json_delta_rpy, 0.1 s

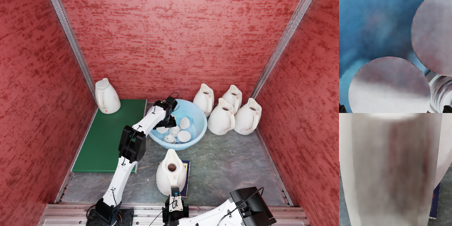R 60 24 111, 83 4 -56, 6 -100 1, 23. L 474 70 75, 27 4 -96, 18 -98 1, 89. Camera -125 66 867, 67 -3 -74, -2 -100 3

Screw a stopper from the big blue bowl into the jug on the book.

{"right": {"grip": 0.00}, "left": {"position": {"x": 0.2, "y": 0.4, "z": -2.9}, "grip": 1.00}}
